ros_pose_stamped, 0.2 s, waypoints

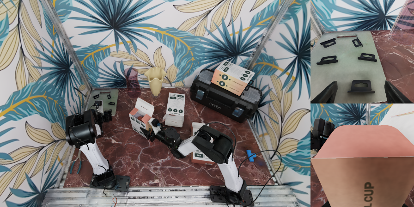R 293 158 116, 51 86 -2, 86 -51 -1, 56. L 411 450 54, 92 6 -39, 7 -100 0, 73. Camera -135 55 883, 61 6 -79, 10 -100 0
right_pose: {position: {x: 0.2925, y: 0.1583, z: 0.1161}, orientation: {x: -0.624, y: -0.350, z: -0.607, w: 0.347}}
right_gripper: {position: 0.0561}
left_pose: {position: {x: 0.4108, y: 0.4504, z: 0.0537}, orientation: {x: -0.834, y: -0.028, z: -0.551, w: 0.019}}
left_gripper: {position: 0.0726}

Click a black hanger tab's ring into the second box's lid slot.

right_pose: {position: {x: 0.2925, y: 0.1584, z: 0.1161}, orientation: {x: -0.623, y: -0.350, z: -0.607, w: 0.346}}
right_gripper: {position: 0.0546}
left_pose: {position: {x: 0.4109, y: 0.4496, z: 0.0512}, orientation: {x: -0.835, y: -0.027, z: -0.550, w: 0.018}}
left_gripper: {position: 0.0731}
